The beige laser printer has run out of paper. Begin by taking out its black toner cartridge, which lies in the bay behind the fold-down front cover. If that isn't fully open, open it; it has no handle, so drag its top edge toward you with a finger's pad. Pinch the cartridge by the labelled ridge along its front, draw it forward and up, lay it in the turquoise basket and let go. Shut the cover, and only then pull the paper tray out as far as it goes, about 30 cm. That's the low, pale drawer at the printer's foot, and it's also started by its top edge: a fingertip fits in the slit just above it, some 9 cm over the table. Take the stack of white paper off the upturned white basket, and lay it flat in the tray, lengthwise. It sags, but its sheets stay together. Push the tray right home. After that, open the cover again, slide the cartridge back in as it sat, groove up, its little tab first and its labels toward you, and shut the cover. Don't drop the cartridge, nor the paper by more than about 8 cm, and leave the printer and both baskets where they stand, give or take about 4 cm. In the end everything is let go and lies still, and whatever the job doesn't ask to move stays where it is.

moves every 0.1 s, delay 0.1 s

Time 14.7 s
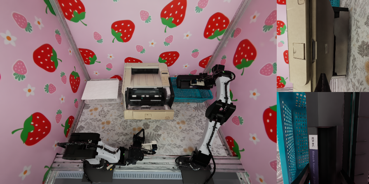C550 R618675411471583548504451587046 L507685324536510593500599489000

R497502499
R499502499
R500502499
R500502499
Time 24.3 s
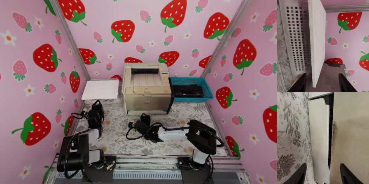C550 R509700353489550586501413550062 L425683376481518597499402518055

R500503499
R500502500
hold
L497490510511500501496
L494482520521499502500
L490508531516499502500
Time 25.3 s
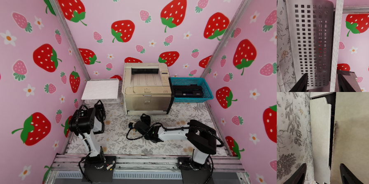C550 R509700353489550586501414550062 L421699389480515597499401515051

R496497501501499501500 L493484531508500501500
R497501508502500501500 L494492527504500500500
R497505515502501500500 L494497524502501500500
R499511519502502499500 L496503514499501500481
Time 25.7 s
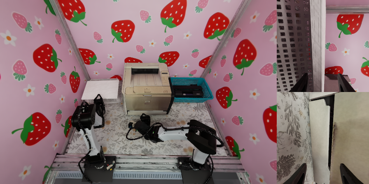C550 R508699353488549586501413549062 L418693400479504598500400504051

R501518521501502497500 L499509506497500499481
R499515519502501498500 L502512499495500499471
R496509517 L502509499497500499480
R496507515502500500500 L502506499498500499476
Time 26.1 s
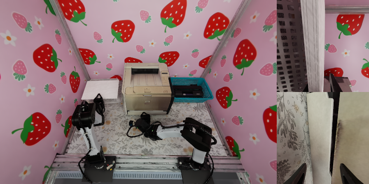C550 R510704359491548587500413549062 L417694403479505598500400505019

R498509514501501500500 L502500499500500500486
R498508510 L502500499500500500490
R497506507 L501500498500500500491
R496503505 L500500498500500500491
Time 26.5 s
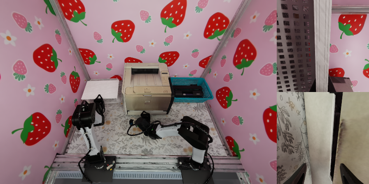C550 R510705362491547588500412548062 L417694403479506598499400506011

R496502504
R497503504
R497503504
R497502504
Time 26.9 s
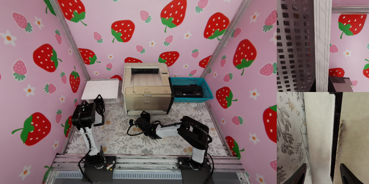C550 R510706362491547588500412548062 L417694403479506598499400505011

R497499503
R497498502
R499498501
hold
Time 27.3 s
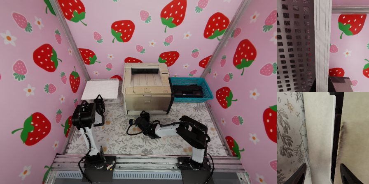C550 R509706363491547588501412547062 L418694402479505598499400505011

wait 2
R499503505498499499500
R498505510496498499500
R499507514495499499500
R500510514495499499500
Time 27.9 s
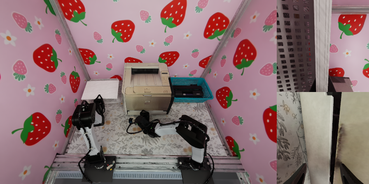C550 R509706365491548587502412548062 L418694402479505598499400505011

R503519509492499497500
R505524506489499496500
R508528495484499494500
R509529485480499494500
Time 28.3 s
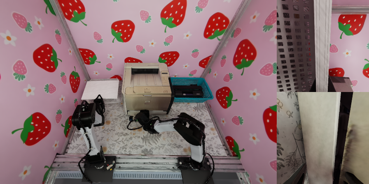C550 R510710370491554584500416554062 L418694402479505598499400505011

R508524475476499495500
R508521468473499495500
R510521459469498494500
R513522451465497494500
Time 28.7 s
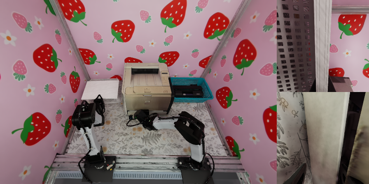C550 R509711369493564576502424565062 L418694402479505598499400505011

R512519443463497496500
R510516436462496498500
R506512430463496501500
R502508427465496504500
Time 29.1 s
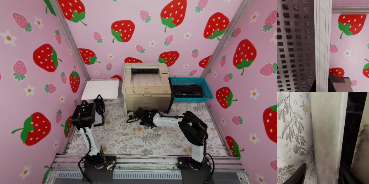C550 R509711362491579560503440580063 L418694402479505598499400505011

R503507415468496507500
R505505406470495509500
R509505399474496509500
R512504399478498508500
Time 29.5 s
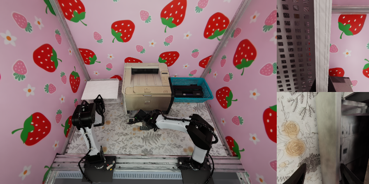C550 R508709346481588543507457590063 L418694402479505598499400505011

R513506402482500504500
R513508406485501501500
R513508409488500498500
R512509411490499497500
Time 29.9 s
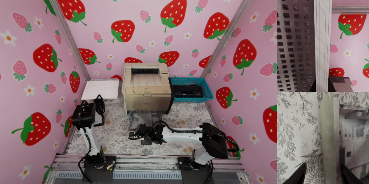C550 R507708319473590534507467594063 L418694402479505598499400505011

R512509423492498497500
R513508435493499497500
R514507454494501497500
R515506466495502497500
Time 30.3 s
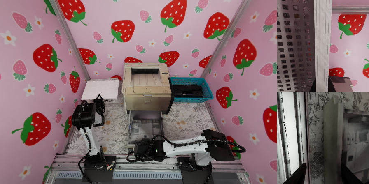C550 R506709297471591529502470595063 L418694402479505598499400505011

R516506472495502497500 L500499500
R516505474496501496500 L500498500501500500491
R516506473496499495500 L500488501504500501491
R516506473497497494500 L500479501507500501491
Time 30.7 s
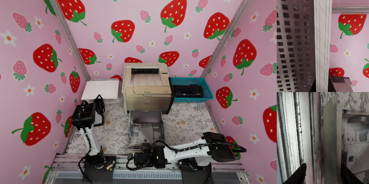C550 R505709291470591529504471596063 L418694402479506598499400506011

R519503488498498493500 L500471502509500501491
R522500502499500492500 L499463503511500501491
R524492507501502491500 L499459502508500501491
R525483508503502490500 L499456501506500501491
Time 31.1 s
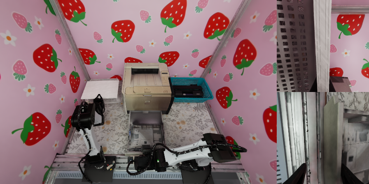C550 R506709288472591529502471596063 L418692402479505598499400505010

R516467504507503496500 L501446496505500501491
R507454501510504502500 L502441491504500501491
R506464491513502502500 L504436485506500501491
R508480480514498499500 L504434482508500501491
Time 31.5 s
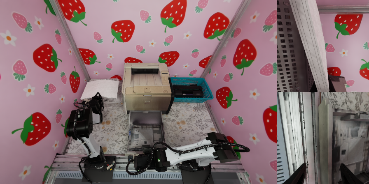C550 R507701288473590533504467594063 L418683400480510597499401510010

R513495486511499496500 L502446489510499502491
R514501498508501495500 L501456497512499502491
R513501507506503495500 L500464503513499502491
R511499509505503496500 L499464504514499502491
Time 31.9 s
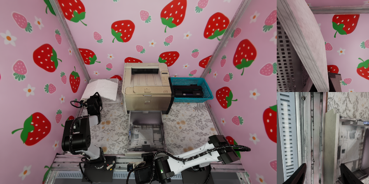C550 R506698281470588538500461592063 L419677395480515597498401515010

R510499508505503497500 L499461504515499503491
R509499507504502497500 L498460504516499503491
R508500505503502497500 L498460504516499503491
R506500503502501498500 L498460504515499503491
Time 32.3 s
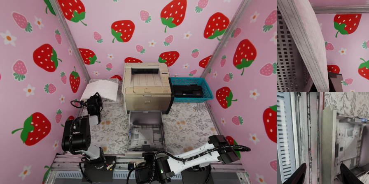C550 R508697283472587540501458591063 L419678395480516597498401516010

R503500502 L498461504515499502491
L499463504515500502491
L499464504514500502491
L499467504513500502491
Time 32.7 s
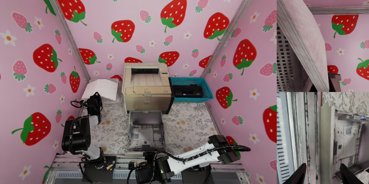C550 R509697284474587542501457590063 L419676395479513597498401513010

L500472503511500502491
L500478502508500501491
L500485501506500501491
L500492500503500500491
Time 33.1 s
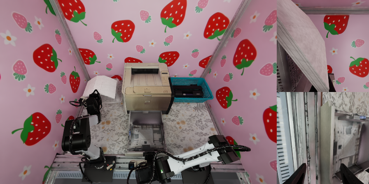C550 R509697284474587542501457590063 L419670396479505598500400505010

L500497500
hold
hold
R500500499500500500460 L503503492495503499491
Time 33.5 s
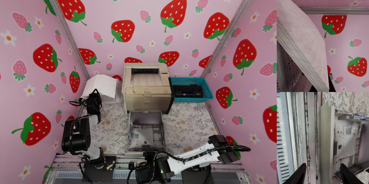C550 R509697284474587542501457590063 L418669396479503598500400503010

R500500499500500500460 L506507485489505498491
R500500499500500500460 L508489470489508497491
R500500500500500500477 L510476458491510496491
R500500500500500500489 L513468449492514496491
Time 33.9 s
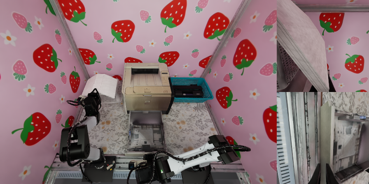C550 R509697284474587542501457590005 L420661391483504598500400504010

L517468446492517495491
L528473447490525495491
L538476450489532495491
L549480450489538496491
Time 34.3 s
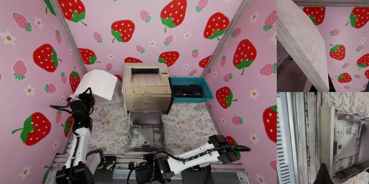C550 R509697284474587542501457590000 L423637372496496600501400496010

L558483450489542497491
L563494453488545497491
L564504456487546497491
L560517460486546497491
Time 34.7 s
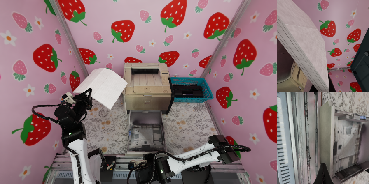C550 R509697284474587542501457590000 L437620354530492595505401490010

L556526462485545497491
L550534465486543497491
L546537467486541497491
L542546474488538497491
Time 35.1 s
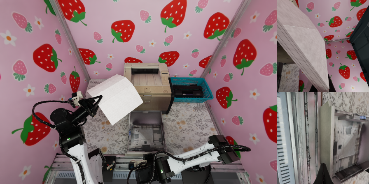C550 R509697284474587542501457590000 L455619339568495573508401485010

L540555480487535497491
L538572492485531496491
L536578502485526496491
L536585512486519496491
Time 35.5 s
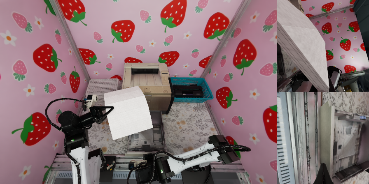C550 R509697284474587542501457590000 L470627327591497541508403476010

L537587519486514497491
L536587526486506498491
L535587531486501499491
L533590529482497502491
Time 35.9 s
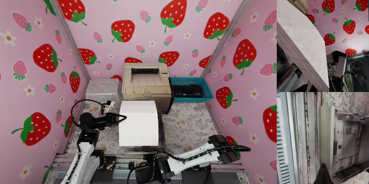C550 R509697284474587542501457590000 L484648325599496516500403477010

L531591525480496504491
L523581518479496506491
L516570510481496506491
L506548505486496505491
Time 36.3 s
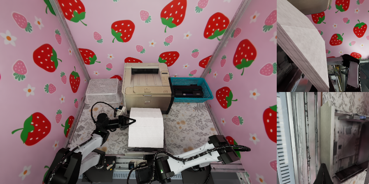C550 R509697284474587542501457590000 L495670331599501514502400491010

L501535501489497504491
L498528498490498504491
L498530496488499504491
L498533496486500505491
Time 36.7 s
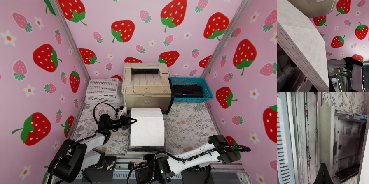C550 R509697284474587542501457590000 L497672333599500517502401489010

L498535495485500505491
L498532495485500505491
L499523496488500504491
L499513498493500503491
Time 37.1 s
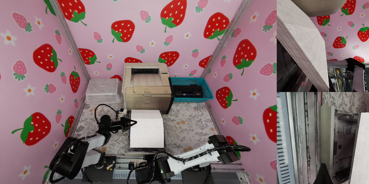C550 R509697284474587542501457590000 L496678332598504517504400497010

L500507500496500502491
L500505499
L500502499
hold
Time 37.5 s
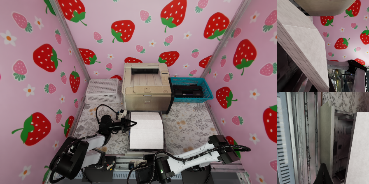C550 R509697284474587542501457590000 L496681332598507517507400502010

hold
hold
hold
L500498499
hold
hold
L501498499
L501498499
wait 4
L500508502503501502491
L501519504505501505491
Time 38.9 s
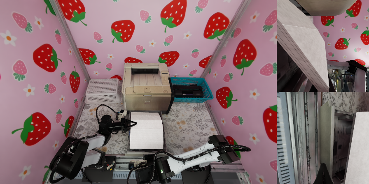C550 R509697284474587542501457590000 L496681332598507517507400502010

L501531507504501508491
L501537509502500509491
L501535511502500509491
L501532513502499509491
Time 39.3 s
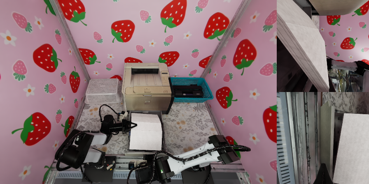C550 R509697284474587542501457590000 L496691332598515515515401502010

L502525515503499508491
L502522515503499507491
L502521511501499506491
L502522508500499505491
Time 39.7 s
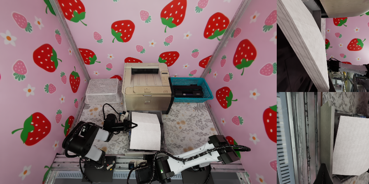C550 R509697284474587542501457590000 L497698336596521516521402499010

L502523504499499505491
L503523502498499505491
L502517501498499504491
L501512501499500503491
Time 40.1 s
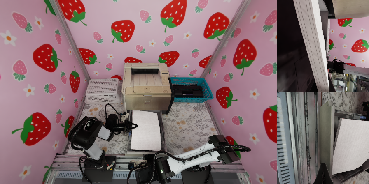C550 R509697284474587542501457590000 L498703337596525516525403500010

L500508501
L500508501
L500508501
L500508501497499502491
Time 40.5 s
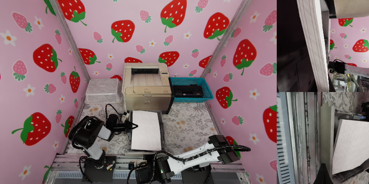C550 R509697284474587542501457590000 L498704337595525516526403499010

L500507500497499502491
L500506500
L500505500
L499505500
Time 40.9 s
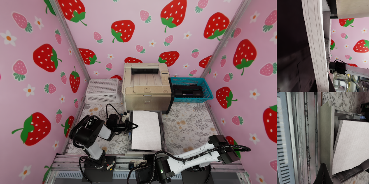C550 R509697284474587542501457590000 L498705337595526516526404500010

L499503499
L499502499
hold
hold
